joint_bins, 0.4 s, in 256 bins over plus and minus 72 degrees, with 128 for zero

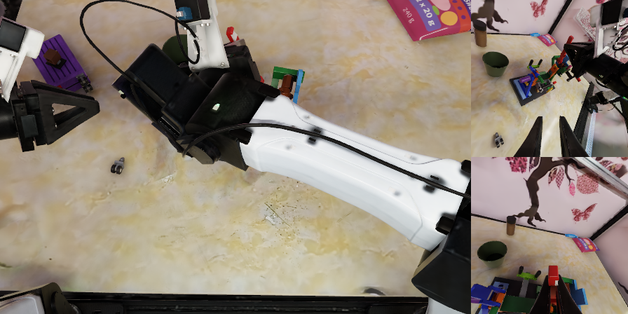R joints 59 114 104 -43 66 26, 368 17 263, 91 -26 -31, -12 -91 40, 9. L joints 16 73 64 -61 67 33, 276 224 256, 39 -84 -38, -65 -54 53, 22. Camera -2 12 712, 41 1 -91, 1 -100 -1

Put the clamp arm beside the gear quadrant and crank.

128 128 124 133 128 129 0 134 119 113 132 132 162 59
